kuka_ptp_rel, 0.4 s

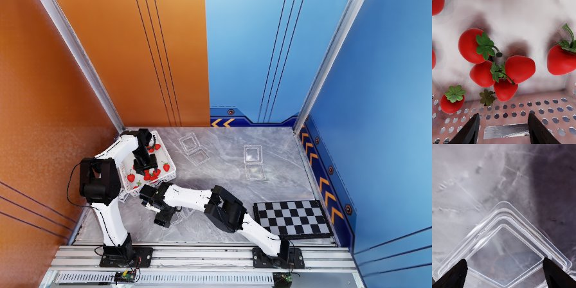R joints 71 138 115 -60 -1 -4, 170 162 24, 3 12 -99, 96 -27 0, 85. L joints -3 116 92 -72 2 -25, 363 278 87, -8 -3 -100, 36 -93 0, 55. Camera -132 -66 892, 65 1 -76, 1 -100 -1

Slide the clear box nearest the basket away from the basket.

R: PTP_REL {A1 -0.03, A2 -1.12, A3 -2.17, A4 0.92, A5 0.30, A6 2.21}
R: GRIP(92.6)
L: GRIP(53.9)
